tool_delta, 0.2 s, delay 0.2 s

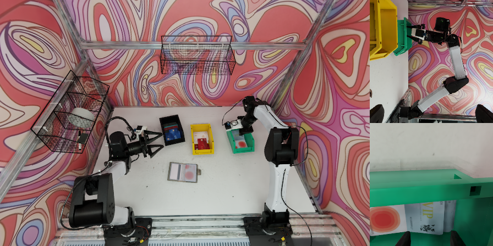R 323 810 610, -11 98 16, -11 -17 98, 41. L -115 666 444, 93 4 35, 4 -100 3, 90. Camera 878, 0 77 64, 100 0 0

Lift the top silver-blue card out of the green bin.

R500496526504494501501 L500500500500500500501
